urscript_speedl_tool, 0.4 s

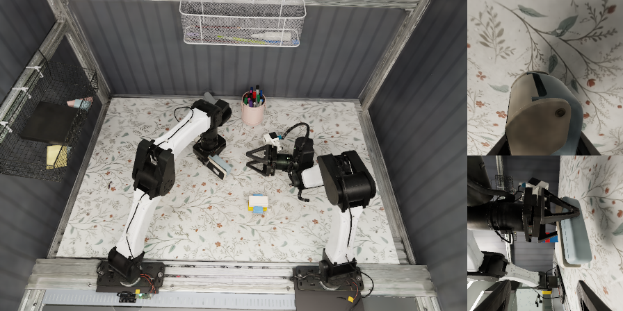R 61 822 513, -99 5 13, 6 100 3, 66. L -82 878 553, -3 100 -5, 68 6 73, 54. Camera 940, 0 84 54, 100 -1 0

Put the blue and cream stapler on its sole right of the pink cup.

speedl(in_tool([0.000, 0.000, 0.000, 0.00, 0.00, 0.00]), a=5) # right
rq_move(75) # right
speedl(in_tool([-0.025, -0.003, -0.008, 0.02, 0.01, 0.08]), a=5) # left
rq_move(134) # left
